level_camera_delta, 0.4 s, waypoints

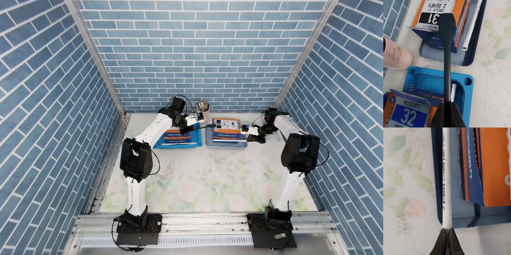R 349 769 553, -46 88 12, 11 -7 99, 5. L 12 689 574, 57 77 29, 22 20 -95, 7. Camera 876, 0 76 65, 100 -1 0

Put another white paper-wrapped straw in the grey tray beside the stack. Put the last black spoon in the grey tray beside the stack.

R485504502498494504495 L553533487505521501493
